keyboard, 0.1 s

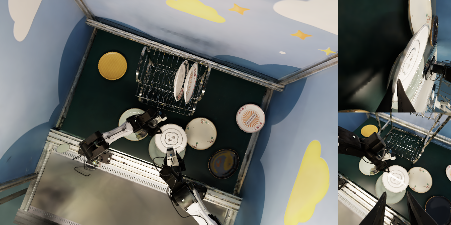R 12 1162 -123, -11 73 67, 98 -3 19, 42. L -60 1410 -15, 61 73 -31, 47 -65 -60, 9. Camera 1457, 0 100 7, 100 0 0

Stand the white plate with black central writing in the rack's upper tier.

R> a3 f4 s2 i2 q2 l3 L> r4 s1 l1 x9
